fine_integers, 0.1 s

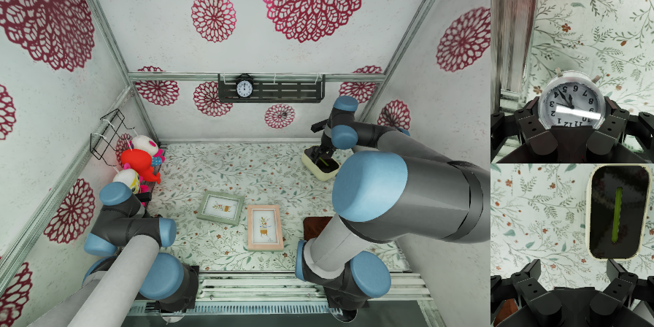R 475 -296 180, -1 0 -100, 46 -89 0, 85. L 186 437 79, 0 0 -100, 20 -98 0, 75. Camera -129 59 876, 64 -1 -77, -1 -100 0
47522,-29624,18009,30515,7452,-88,8477,18590,43747,7859,-31247,-3082,-72,7514

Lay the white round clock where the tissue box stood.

47532,-29634,18012,30496,7449,-59,8491,19054,43714,8092,-31248,-3078,-57,3493
